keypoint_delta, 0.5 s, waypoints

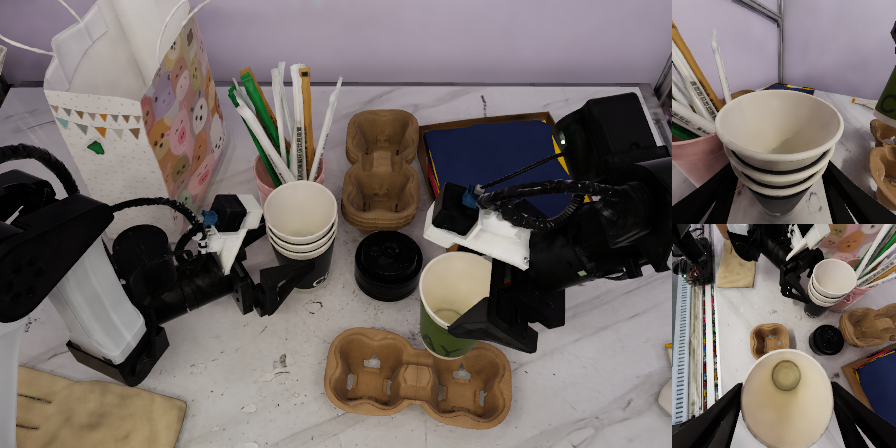R 124 523 322, -62 77 17, 21 -4 98, 88. L -63 634 455, 86 7 51, 51 -2 -86, 78. Camera 722, -1 79 61, 100 1 0

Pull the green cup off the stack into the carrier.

R517514480501496491494506483 L499499501498500504503500496
